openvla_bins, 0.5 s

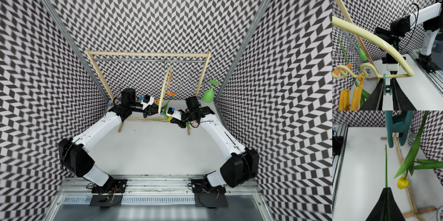R 39 72 666, -71 28 65, 17 -83 54, 4. L -33 -4 589, 99 12 7, -7 88 -46, 19. Camera 795, -1 -63 -77

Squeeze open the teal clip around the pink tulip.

124 120 122 137 121 128 0 129 127 130 126 128 129 17
